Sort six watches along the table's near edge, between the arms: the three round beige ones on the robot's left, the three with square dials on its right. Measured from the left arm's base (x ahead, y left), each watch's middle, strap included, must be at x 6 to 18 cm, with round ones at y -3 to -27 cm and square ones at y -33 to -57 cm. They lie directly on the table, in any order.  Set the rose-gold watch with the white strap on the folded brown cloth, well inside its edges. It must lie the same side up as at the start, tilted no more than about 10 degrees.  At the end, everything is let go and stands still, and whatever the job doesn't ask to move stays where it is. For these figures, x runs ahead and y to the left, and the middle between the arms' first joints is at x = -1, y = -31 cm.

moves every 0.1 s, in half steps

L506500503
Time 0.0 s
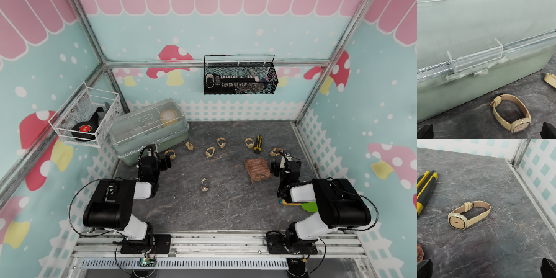C551 R599699372527539588596481479090 L433694381490537592599498511091

L511500506497500500500
L541500522492496500495
L571498537486494500495
L606502559479490498492
L613516563470482498494
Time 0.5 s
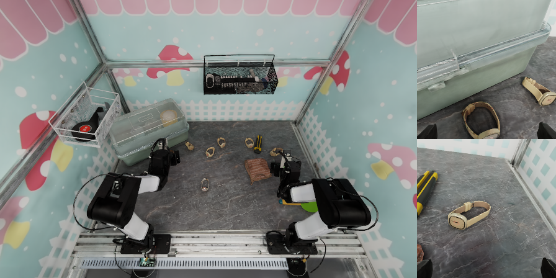C551 R599699372527539588596481479090 L448692388493542590600498509083

L613540560463476499492
L609556553459474501494
L590566542460474502493
L574568531465474503500
L539556512472478505500
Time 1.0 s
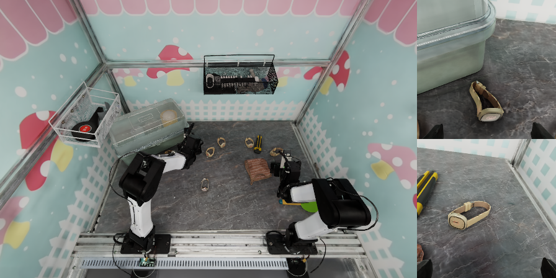C551 R599699372527539588596481479090 L473699402487558580599499516074

L516542502480482505500
L495526491486486505500
L490514496493490504500
L494506497497494503500
L497504500498494504500
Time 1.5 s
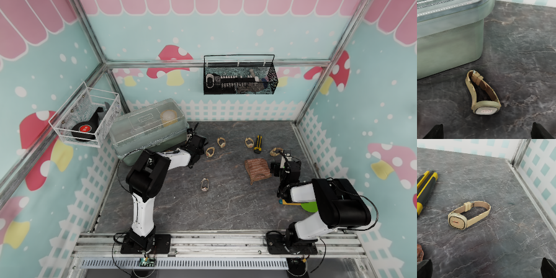C551 R599699372527539588596481479090 L474703401483564575598501521074

L497502500500496503500
hold
hold
hold
hold
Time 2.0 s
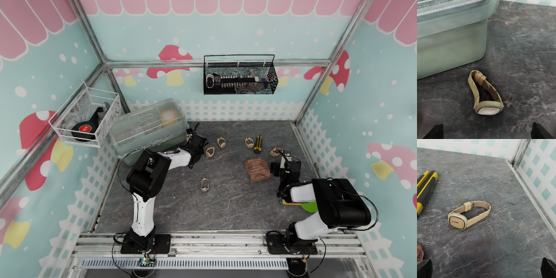C551 R599699372527539588596481479090 L474703401481564575597502523074

hold
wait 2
L500508508
L497514517
L494530531
L489540544
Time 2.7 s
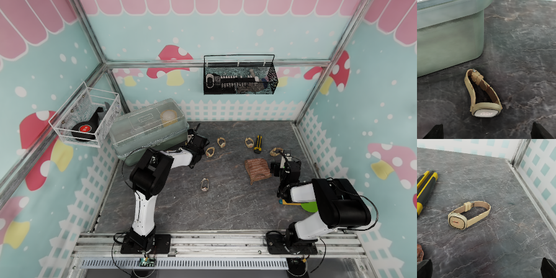C551 R599699372527539588596481479090 L475707403480564574597503523074

L491542545
L486540544
L491528531503504497500
L498520524506506497500
L501508518506506497500
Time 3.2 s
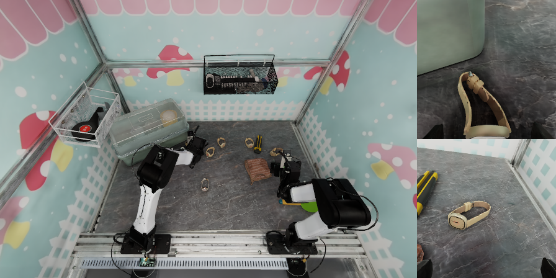C551 R599699372527539588596481479090 L473715408479565573597504524074

L500506514504504496500
L497502511503504497493
L497502508503504497493
L497500508501504499486
L496502507501504499486
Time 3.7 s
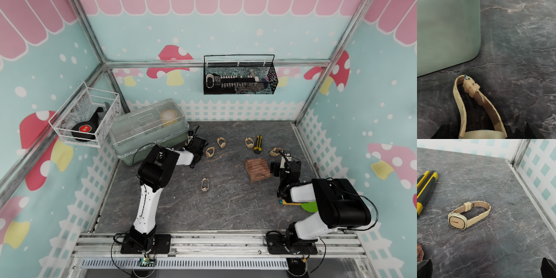C551 R599699372527539588596481479090 L474716409480564574597503523059

L494504506500504500490
L494504506
L494504506
L496504501
hold
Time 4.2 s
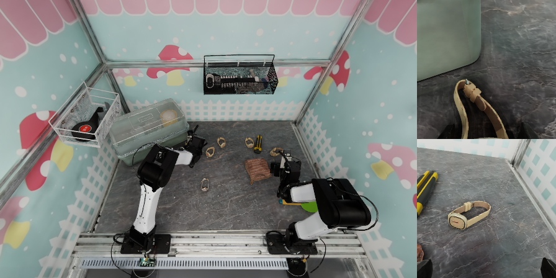C551 R599699372527539588596481479090 L473716410482564575598503522053

L500502497499500499493
L500504497499500499493
L499504496500500500492
L497502497500498500495
L497502497
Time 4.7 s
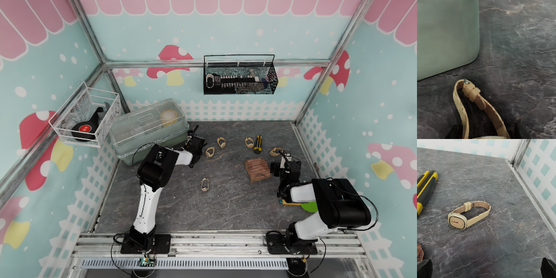C551 R599699372527539588596481479090 L473716410482564575598502521043

hold
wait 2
L499500499500500500493
L499500499500500500493
L499500499500500500487
L499500499500500500489
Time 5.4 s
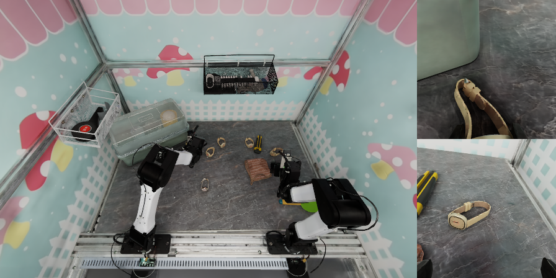C551 R599699372527539588596481479090 L473716410482564575598502521037

L499500499500500500490
L499500499499500501493
L499500499499500501493
L499496499
L499492499
L502472487
L505450476
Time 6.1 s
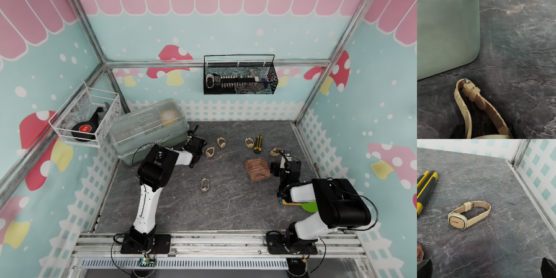C551 R599699372527539588596481479090 L473716409482564575598503521037

L507432461
L508414453
L516418465506498497490
L518434475506498497490
L512458486
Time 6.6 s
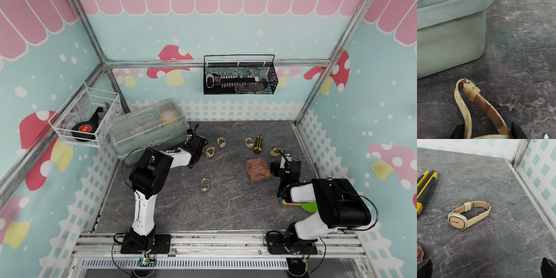C551 R599699372527539588596481479090 L473707403481565574598503521037

L504474490
L504474496
L506470497506500497490
L507470499506500497490
L508468500506500497490
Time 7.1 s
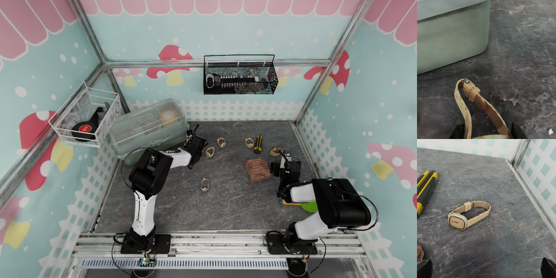C551 R599699372527539588596481479090 L473707402480566573597505522037

L508468503507500496490
L508474503506500497490
L506486503
L503496503
hold
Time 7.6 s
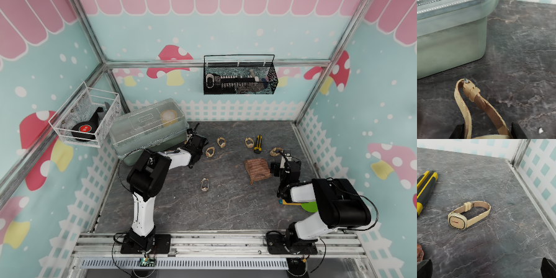C551 R599699372527539588596481479090 L474704402481564574597503522037

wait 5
L507486496500504500490
L512476489500508500490
L539464454500524500490
L564454425501538499490
L593466386500558500490
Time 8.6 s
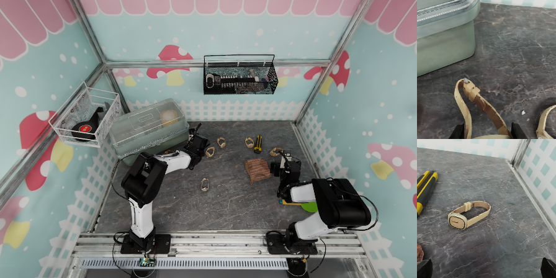C551 R599699372527539588596481479090 L480697395489563577599502512037

L609482371499570501490
L616498364497576503490
L618502365499576501490
L619502367500576500490
L620504365501578499490
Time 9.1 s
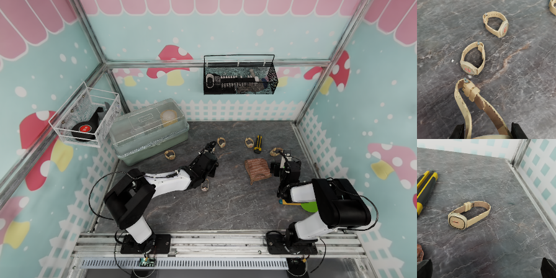C551 R599699372527539588596481479090 L503695367524564573594503467037

L619516364500578497490
L618526363500578497490
L616526358500578497490
L616520358501578499490
L616518358502578496490
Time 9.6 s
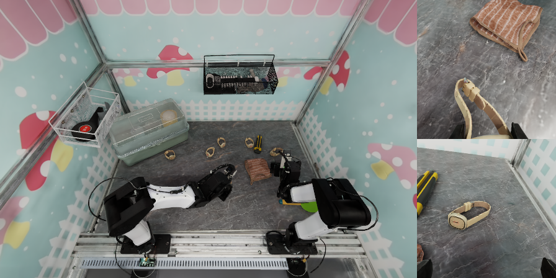C551 R599699372527539588596481479090 L526697339555564553568502427037

L615524357501578499490
L600544373500568500490
L592552390500562500490
L564558431502542496490
L543562461502528493490
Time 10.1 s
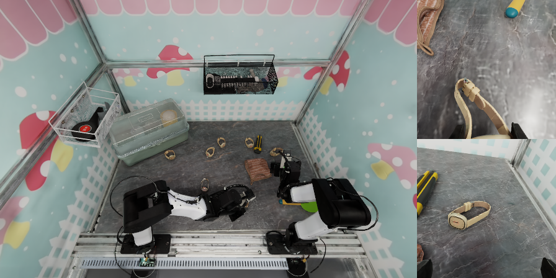C551 R599699372527539588596481479090 L543707318569566530538502408037

L524558482502518493490
L514556489502512493490
L506544489500510494490
L503534489499508496490
L502522490500508497490
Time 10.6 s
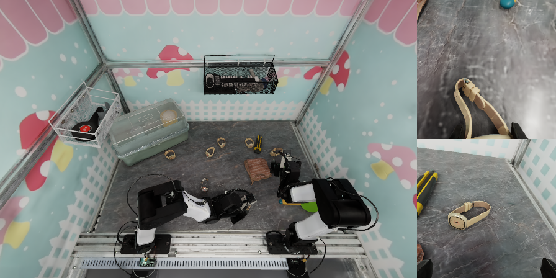C551 R599699372527539588596481479090 L545713318571565529536502407037

L500518489500508497490
L497520489500508500490
L495524489499508501490
L493526487497508503490
L493526487497508503507
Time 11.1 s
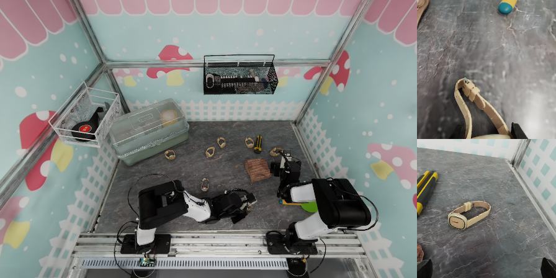C551 R599699372527539588596481479090 L546713317572563528535502406037

L492524489497508503500
L496514493
hold
hold
L500500503500498500524
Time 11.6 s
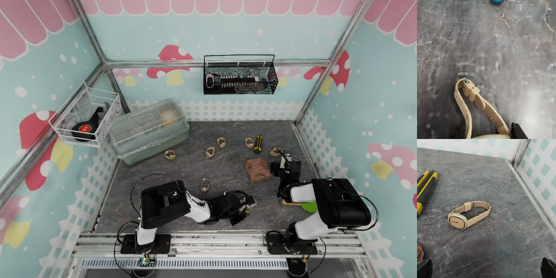C551 R599699372527539588596481479090 L545716315573564525532501405042

L499500501500498500524
L497502503501498501515
L497502503
L497502503
L497502503
L497502503
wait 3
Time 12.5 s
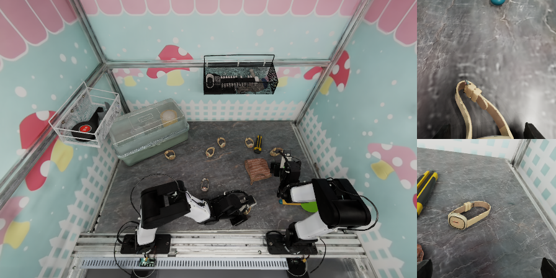C551 R599699372527539588596481479090 L545715316573564525532501405061

hold
hold
L499496499
L499488499
L499462501
L500434503
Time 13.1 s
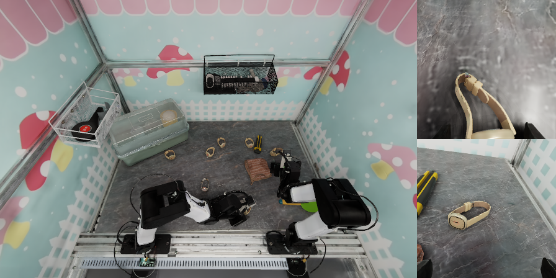C551 R599699372527539588596481479090 L544716315570567525532501405061

L492410527499496501500
L486396549499492501500
L460414591494484514500
L431442619488480525500
L411468632482478534505
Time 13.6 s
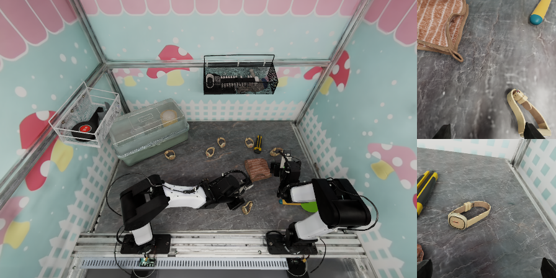C551 R599699372527539588596481479090 L538701333563571532543502410062

L402482629478480538505
L403488624475482538500
L405498618472482538500
L403518615468482539500
L399528611465482539500
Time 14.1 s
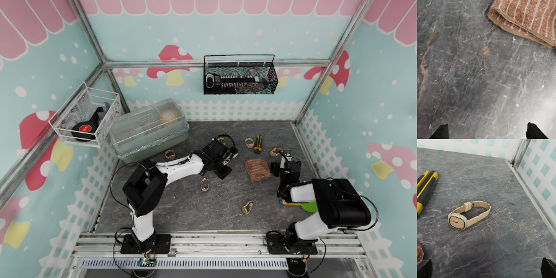C551 R599699372527539588596481479090 L520698365540585534560503420065

L399530611464482537506
L400528612464480535506
L409528598465482530500
L413532583465484528500
L435526542471490522500
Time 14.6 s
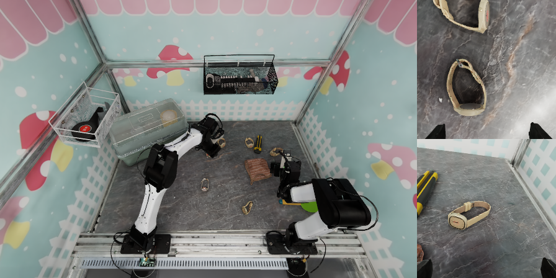C551 R599699372527539588596481479090 L504703392521594526571503430070

L456520512474494516500
L473510484480500511500
L489500480487502507500
L493500481491502503500
L497498489494500503500
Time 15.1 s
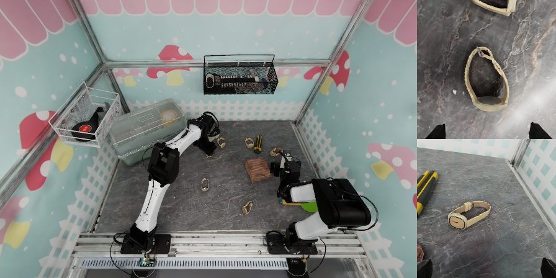C551 R599699372527539588596481479090 L498706395514597518573502432070

L497498491
L499496493
L500496494
L503496497
hold
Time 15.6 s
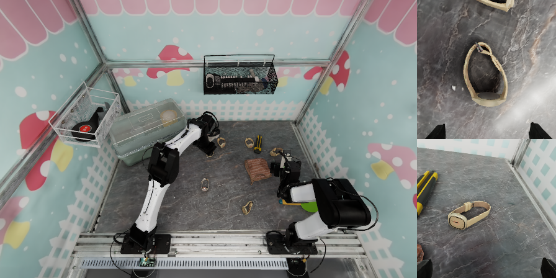C551 R599699372527539588596481479090 L498705394513598516573501432070

hold
hold
hold
hold
hold
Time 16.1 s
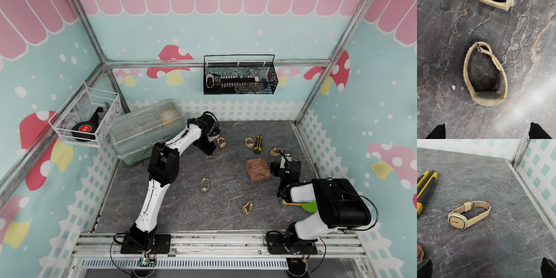C551 R599699372527539588596481479090 L498705394513598516573501432070

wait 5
L503508503
L504514504
L510530510
L514542514
L514550514
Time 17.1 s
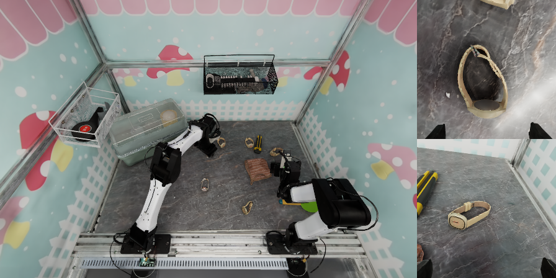C551 R599699372527539588596481479090 L499710394513598515573501432070

L514548514
L510538513
L505534509
L501530501
L499528499
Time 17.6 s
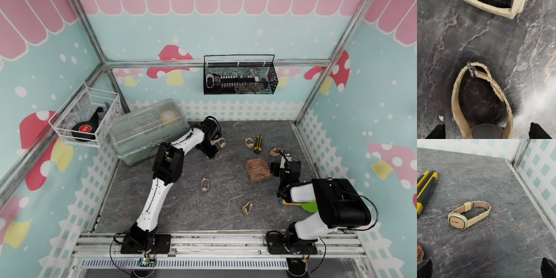C551 R599699372527539588596481479090 L501715397514598516573501432070

L497522497497500500493
L497516497497500500493
L497514494497500500486
L499510496500500500488
L497510497500500500493
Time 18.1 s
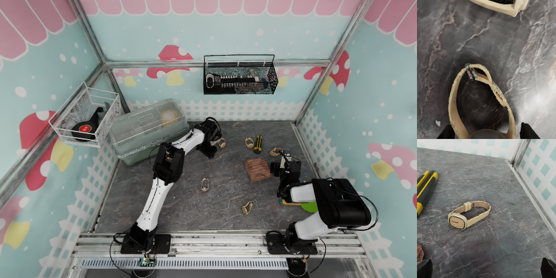C551 R599699372527539588596481479090 L501717396514598516573501432053

L497508497
L499500499
hold
L499498499500500500493
L500496500500500500493
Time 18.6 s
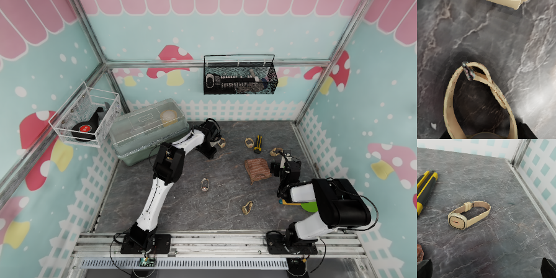C551 R599699372527539588596481479090 L501719396513598516573501432049

L500494500500500500492
L500494500
L500494500
L500494500
L500494500
L500494500
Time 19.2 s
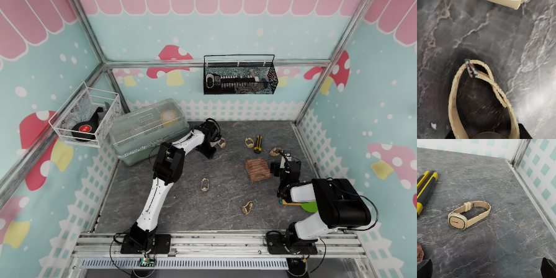C551 R599699372527539588596481479090 L501719396513598516573501432043

L500496500500500500493
L500494500501500499493
L501494501501500499487
L501494501501500499489
L501496501501500499490
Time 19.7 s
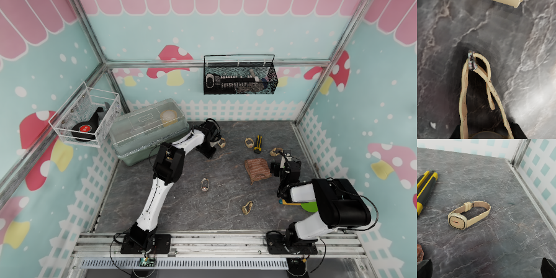C551 R599699372527539588596481479090 L500719396513598515573501432036

L501496501501500499493
L501496501501500499493
L501490501
L501486501
L499466499
L499446496
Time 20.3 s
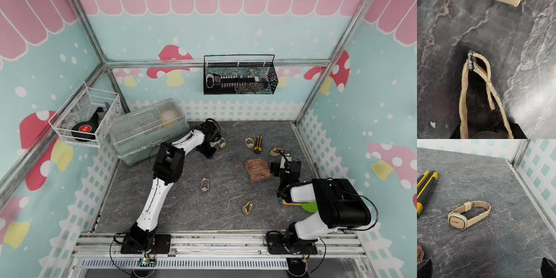C551 R599699372527539588596481479090 L500718395513598515573501432036

L495428486
L492412480
L493422481
L493446481
L495480483
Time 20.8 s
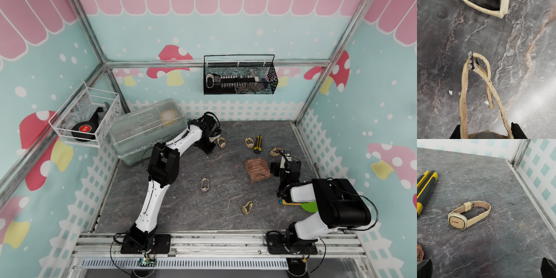C551 R599699372527539588596481479090 L499705394515597518573502432036

L495504483494500503490
L497508486494500503490
L499506490
L500504492
L499504493
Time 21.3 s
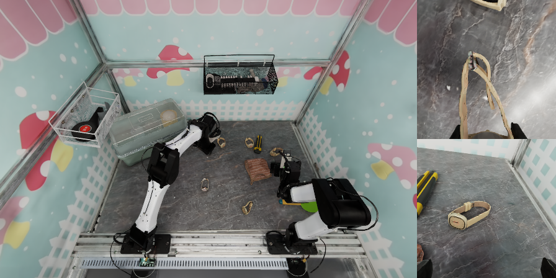C551 R599699372527539588596481479090 L499705393514598516573501432036

L500504494
L500502497
hold
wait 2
L497488494500496500490
L495478489500494500490
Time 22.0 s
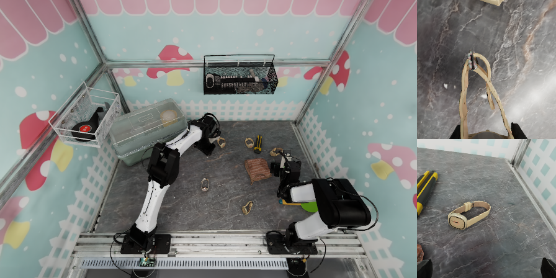C551 R599699372527539588596481479090 L499706392513598515573500432036

L480466459500480500490
L465452431503466500490
L448452403506450500490
L441456398511436497490
L437472397513428499490
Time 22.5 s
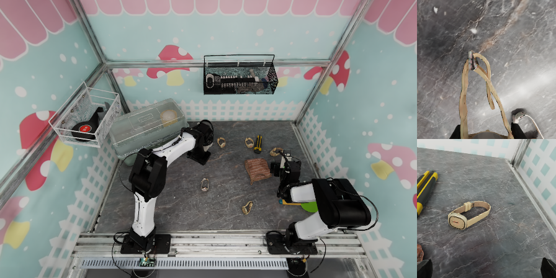C551 R599699372527539588596481479090 L489700370508599514587500451036

L436486398513422499490
L434496400511418500490
L433502395511418500490
L430506395511416500490
L429508391510416502490
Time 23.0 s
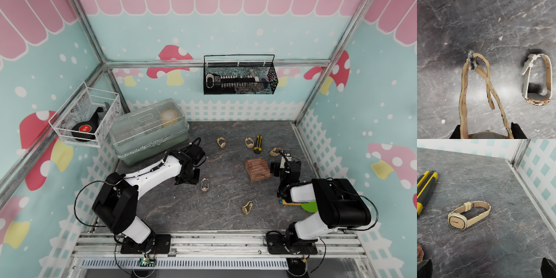C551 R599699372527539588596481479090 L477699346501598518599501489036

L425514389508414503490
L422518384507414504490
L416526381504414504490
L416530381503416506490
L426540402503426509490
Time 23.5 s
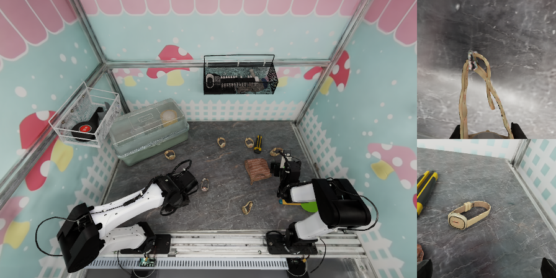C551 R599699372527539588596481479090 L463703318494598519592498538036

L435548424501436510490
L451556458503454511490
L466560482504468510490
L482554501505482509490
L491548511506490506490
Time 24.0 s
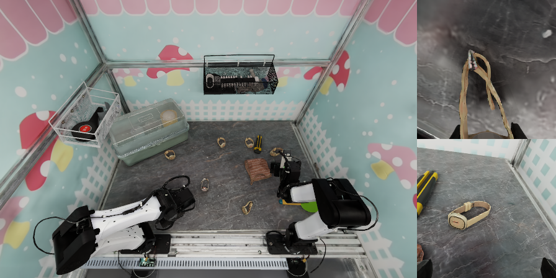C551 R599699372527539588596481479090 L456713308487598515582502557036

L495534513507494504490
L495522513507496504490
L494510511507498504504
L490506510504500507500
L487504507503500509500
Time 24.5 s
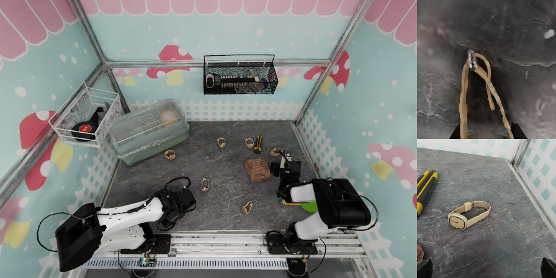C551 R599699372527539588596481479090 L458717309489598517581499559036

L486504505503500509500
L483504505501500510500
L484504504501500510507
L487504501501500507500
L493502501
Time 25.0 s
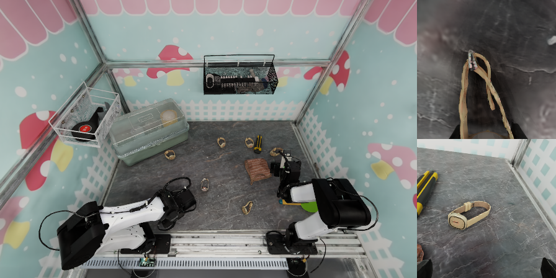C551 R599699372527539588596481479090 L457718310486598517581501559037

L494500500
hold
L500500500500500500525
L500500500500500500525
L500500500500500500515
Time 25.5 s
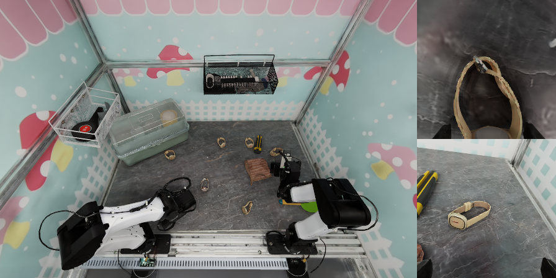C551 R599699372527539588596481479090 L456718310485597518581501559060

hold
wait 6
L501494499
L501486499
L500462500
L501436504
